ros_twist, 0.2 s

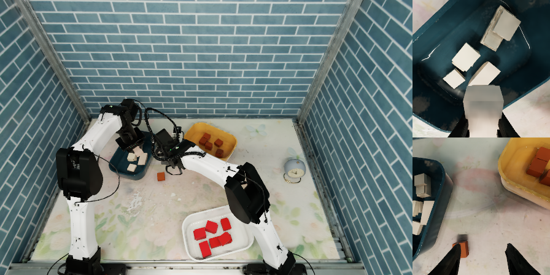R 411 61 130, 59 13 -80, 2 -99 -15, 53. L 458 233 115, 13 -2 -99, 63 -77 10, 31. Camera -133 -62 901, 64 -1 -77, 0 -100 1

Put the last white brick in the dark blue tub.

right_twist: {linear: {x: -0.144, y: 0.196, z: -0.077}, angular: {x: -0.23, y: -0.12, z: 0.27}}
right_gripper: {position: 0.054}
left_twist: {linear: {x: -0.011, y: 0.026, z: -0.177}, angular: {x: 0.06, y: 0.19, z: 0.08}}
left_gripper: {position: 0.016}
